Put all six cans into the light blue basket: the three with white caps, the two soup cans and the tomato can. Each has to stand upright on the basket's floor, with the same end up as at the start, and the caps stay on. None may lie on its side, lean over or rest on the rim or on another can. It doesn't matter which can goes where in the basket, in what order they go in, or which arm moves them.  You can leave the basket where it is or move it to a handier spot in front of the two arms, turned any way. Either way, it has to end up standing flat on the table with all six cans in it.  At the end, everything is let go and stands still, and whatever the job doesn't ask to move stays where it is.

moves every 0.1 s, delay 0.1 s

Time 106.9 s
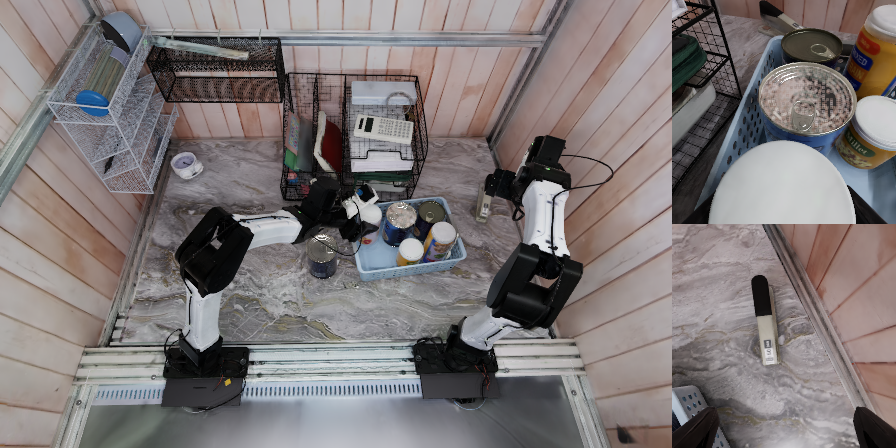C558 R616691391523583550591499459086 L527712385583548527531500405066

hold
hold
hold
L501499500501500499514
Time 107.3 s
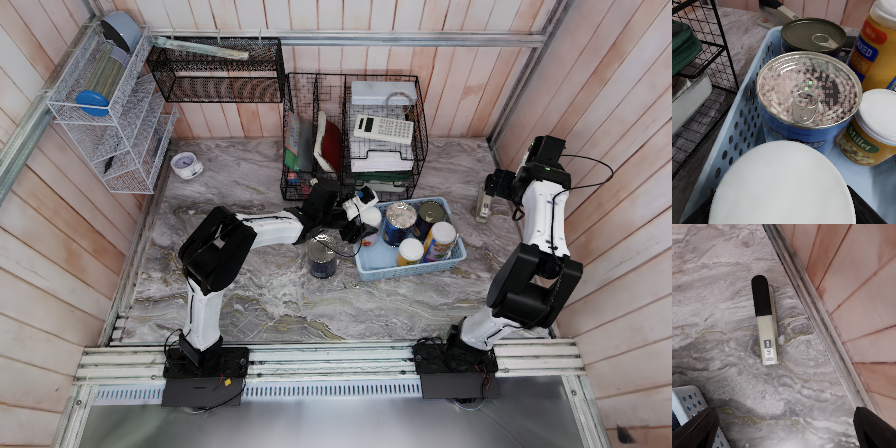C558 R616691391523583550591499459086 L527714385583549527531499405066

L500499501501500499511
L500499500501500500509
L497506498497500502500
L496510496496500504500
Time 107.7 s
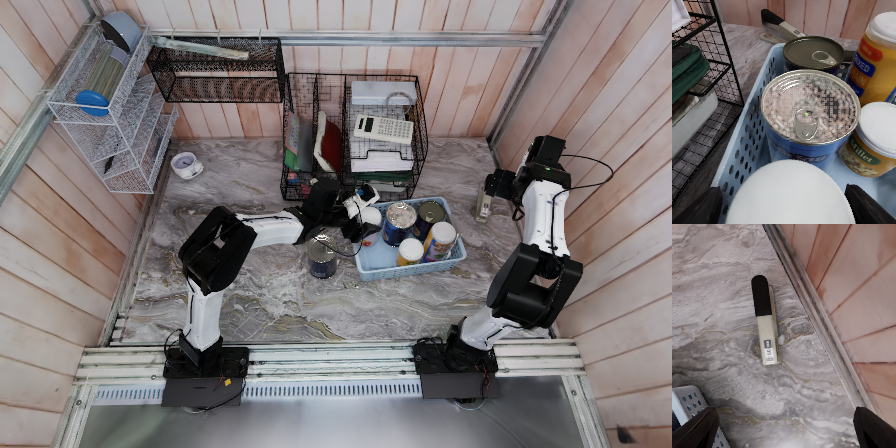C558 R616691391523583550591499459086 L529711386585544529531502405076

L496510496496500504500
R489500497501496501500 L492504494495500504500
R477501494501492501500 L488497492496500504500
R464502490501487501500 L483488493497500503500
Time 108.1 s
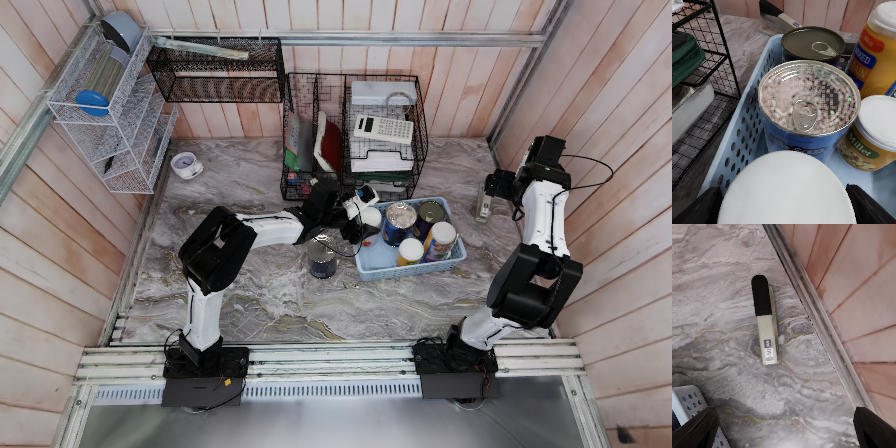C558 R615692390523584550591499459086 L528713385583548527531500405076

R455499490501483501500 L479479494
R459498491501483501500 L480481494
R459500490500483501500 L474487496498498503500
R457505487499482500500 L471493496497496505500
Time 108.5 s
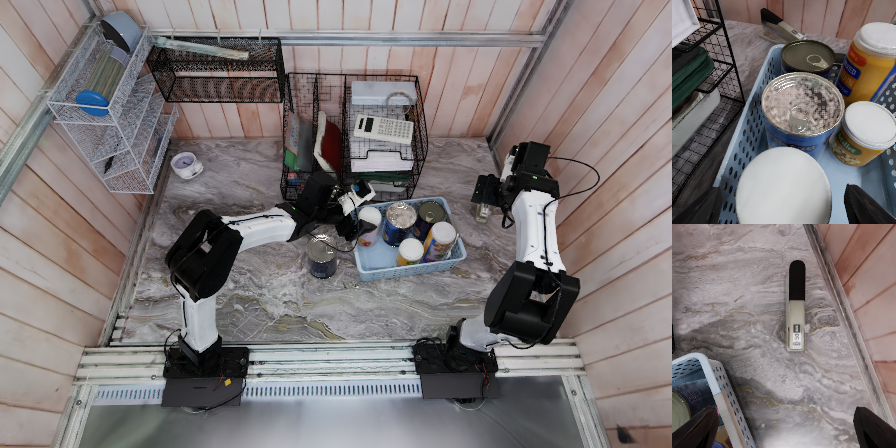C558 R604691388516583554596500472086 L524705384584547528532500405076

R463506487498485501500 L474498495497496505500
R462505486498484501500 L470496498497492507500
R461504486499483500500 L465496500497487509500
R455506485498481500500 L456495502496483511500
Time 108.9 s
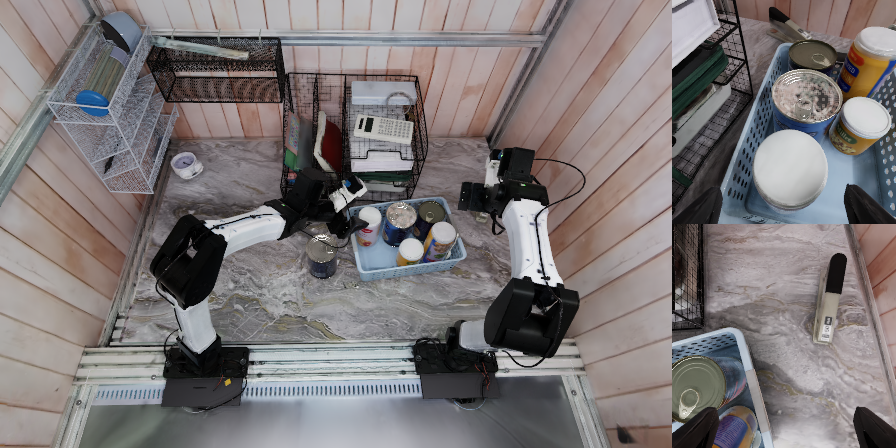C558 R593691385508582556599500487086 L518701384581550530536499407076

R453506484498481500500 L451494503495481511500
R457505485498482501500 L447497504493479512511
R460506485498483501500 L444502504492478512511
R473505488498488501500 L456509502492483511506
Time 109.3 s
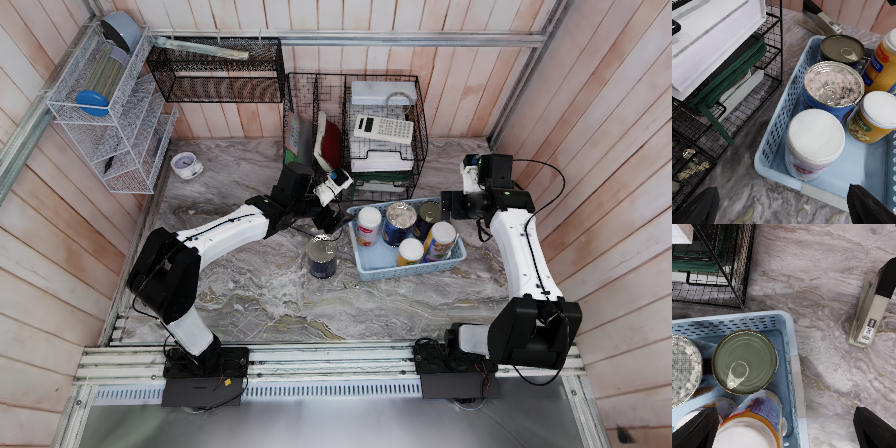C558 R579692382498582557600499505086 L506695385571556542551501414083

R475505489498489501500 L455510501492483510500
R474505489498489500500 L453509502491482510500
R474506488498489500500 L455507502492482509500
R473505488498489500500 L451503503492481509500
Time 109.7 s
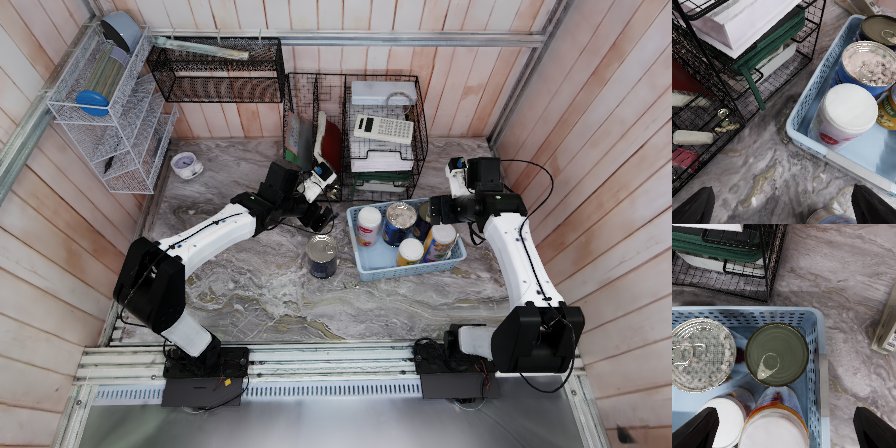C558 R571692380492582556599499516086 L494694386559564549563500423086

R474505488498489500500 L450501503492480508500
R477505489498490500500 L455500504493482507500
R476506488498489500500 L454496506493481507500
R475506487498489500500 L453494507493481507500
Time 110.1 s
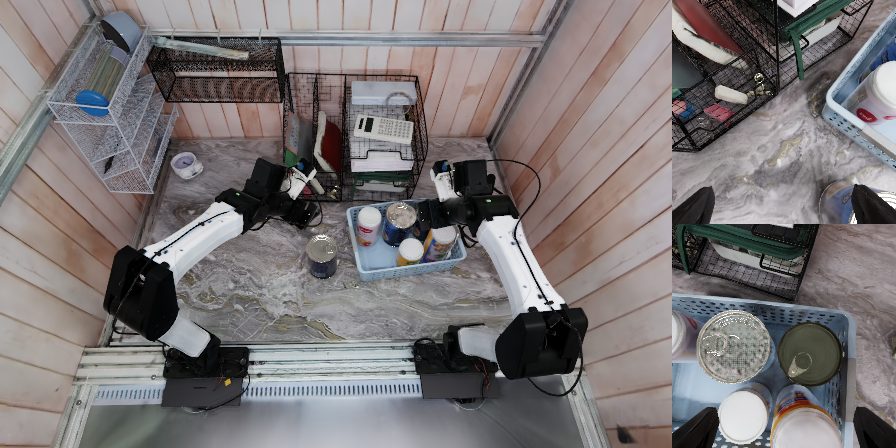C558 R563692378486582555597499526086 L481695387546572553576500435086

R477505488498490500500 L457495506494483506500
R476505488498489501500 L454496504493482506500
R476505488498489501500 L452497503492481505500
R478505489498490500500 L459497503493483505500
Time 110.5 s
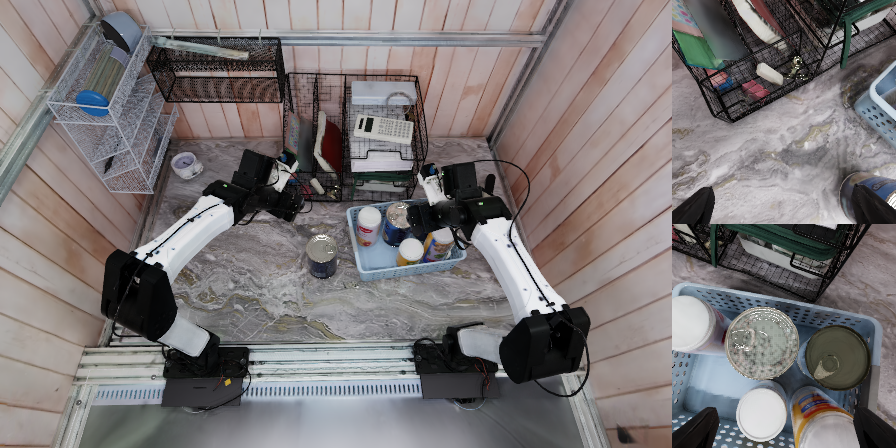C558 R556692376481582553594499535086 L470694390534577555585500448086

R475504488499489500500 L456497504493482505500
R473504488499488500500 L455498504492482504500
R479504490499490500500 L463499503493485504500
R477504490499490500500 L463500506494485503500
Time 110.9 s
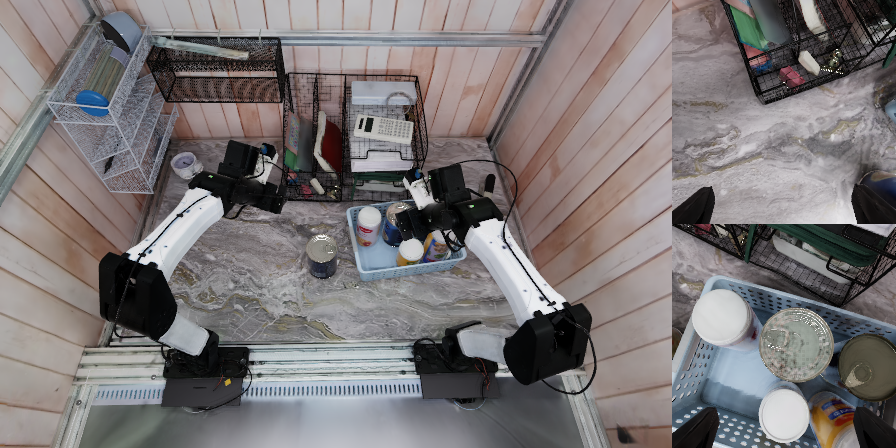C558 R549693373476583551590499545086 L458691392523580555593500463086

R474504490499489500500 L464502508494486503500
R467505488499486500500 L472504507495489502500
R466505489499486500500 L480506504496492502500
R465505490499486500500 L491507500496496502500
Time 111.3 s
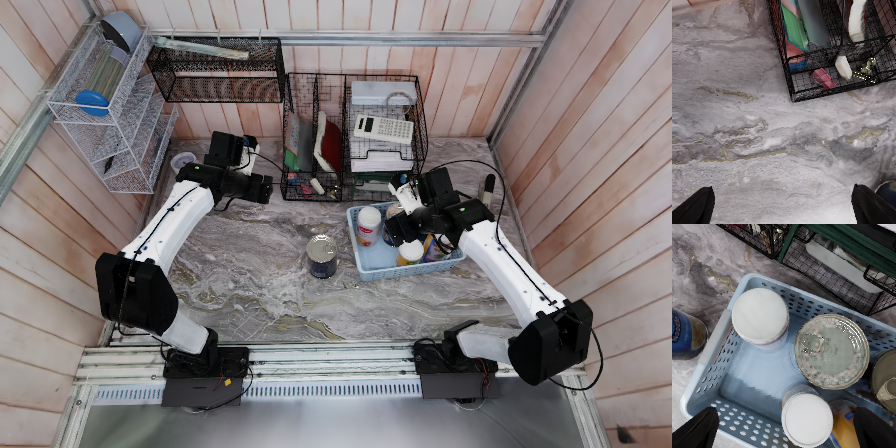C558 R541693370470583548584499554086 L449689395516581556597499474086

R463504491499485501500 L495507499496498502500
R461502492500485501500 L495506499497498502500
R459499493501484502500 L495506500497498502500
R456496493502483502500 L496505500498498502500
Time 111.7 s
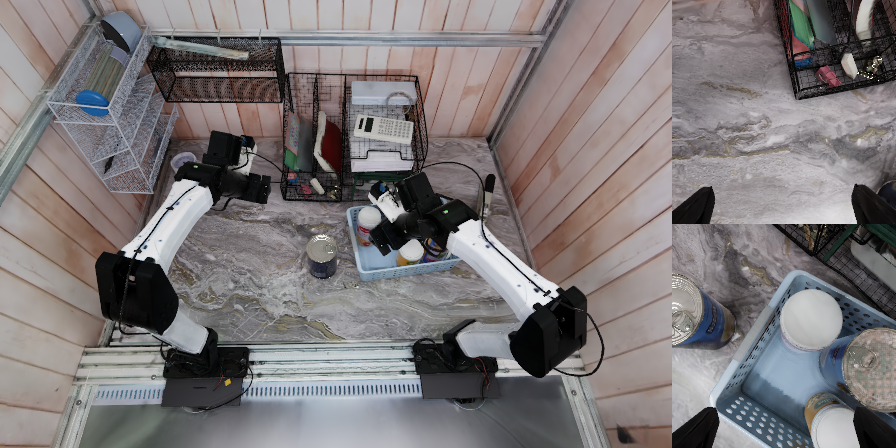C558 R532695366466584541577500564086 L448690395515582555597499475086

R455495494502483503500 L497503500
R453497493502482503500 L498501500
R452499492502481503500
R451503491502481503500
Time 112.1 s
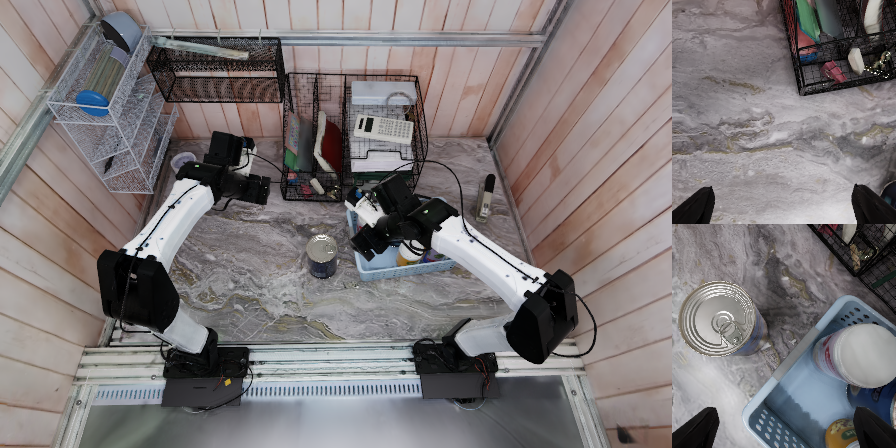C558 R518696362458584534563500578086 L447691395512584553597500477086

R454504492502482504500
R465503495502486504500
R471504498502488504500
R475505499502489504500
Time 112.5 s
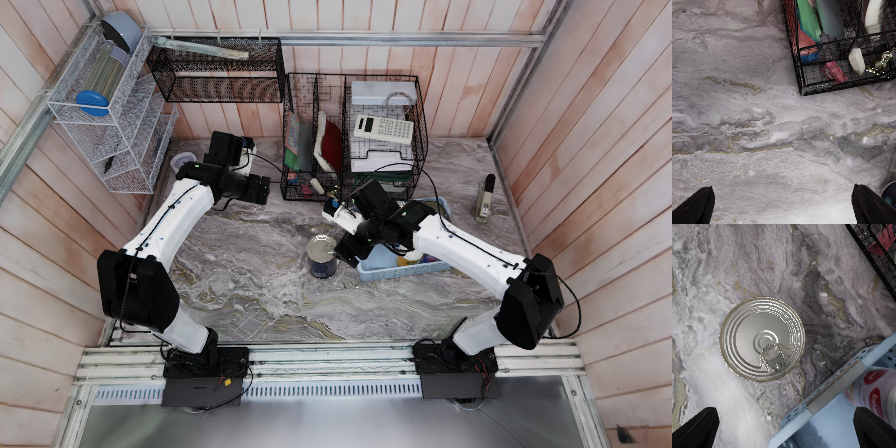C558 R507699360453584527551500586086 L447691395512584554597501477086

R475507498502489503500
R481505498502492503500
R487507498501493502500
R491508498500495501500
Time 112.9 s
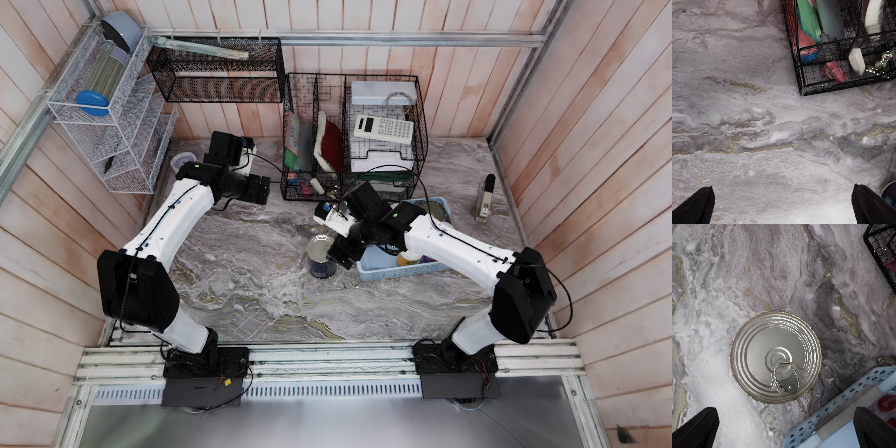C558 R502701359450583525544499590086 L447691395512584554597501477086

R494513497499495500500
R495516495498495499500
R496518495498495499500
R496517495498496499500
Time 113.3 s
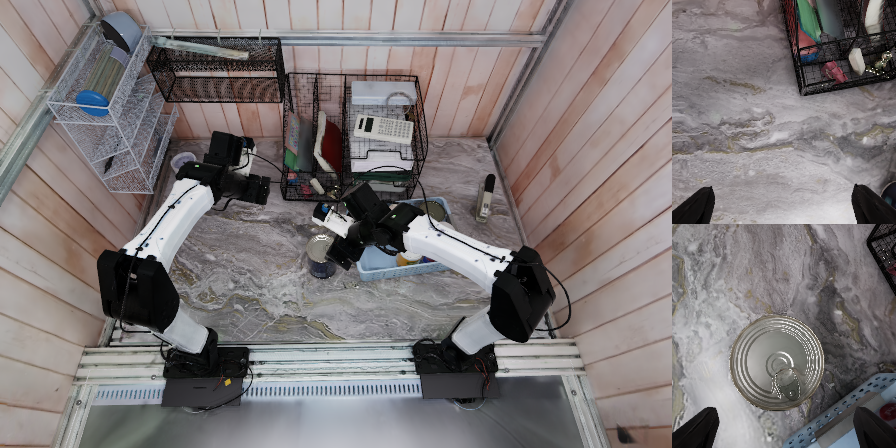C558 R501702360449582525542499591086 L447691395512584554597501477086

R496515495498496499500
R496512496498496500500
R495509496499496500500
R496508496499497500500
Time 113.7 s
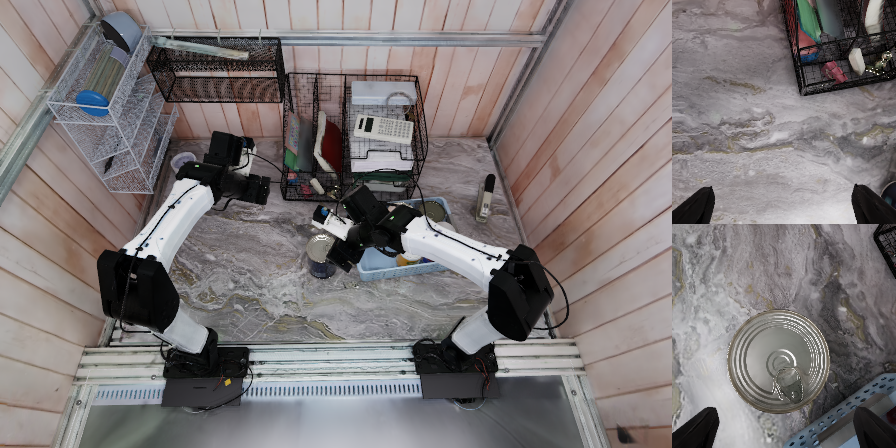C558 R501704359449583524541499591086 L447691395512584554597501477086

R496508496499497500500
R496508496498497500500
R497507497498497500500
R497504498
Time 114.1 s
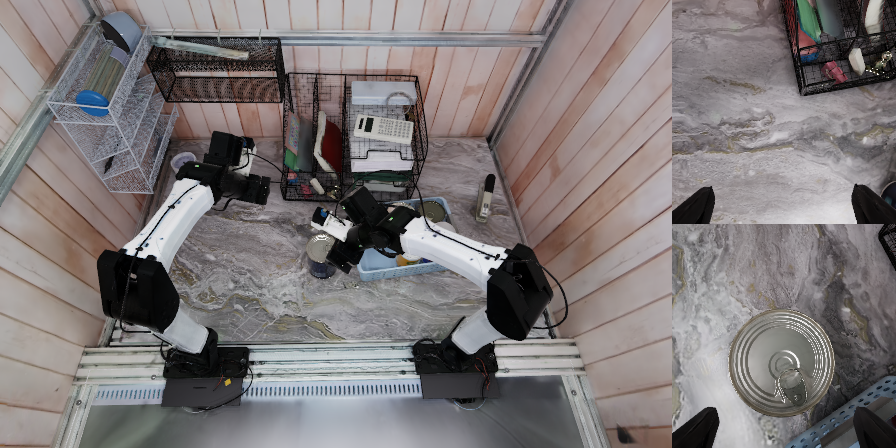C558 R500706359449583522540500592086 L447691395512584554597501477086

R499501498
hold
hold
hold
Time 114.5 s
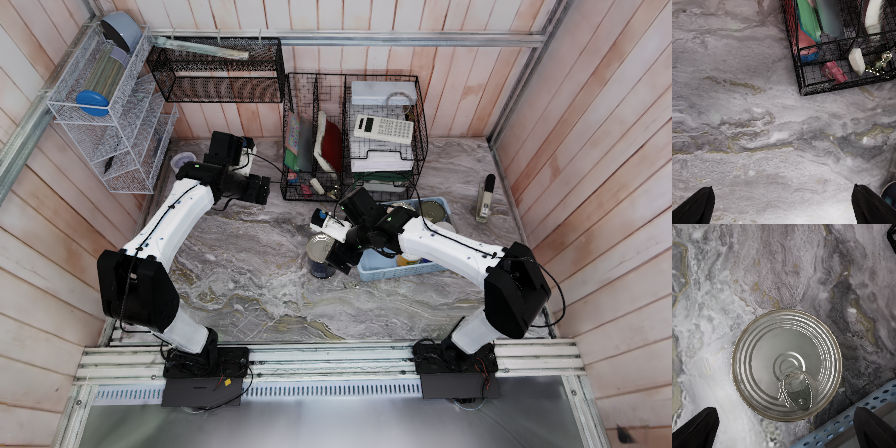C558 R500707358448583521538501592086 L447691395512584554597501477086

hold
R493503504501501501500
R486507509502501501500
R480516511
R479523513
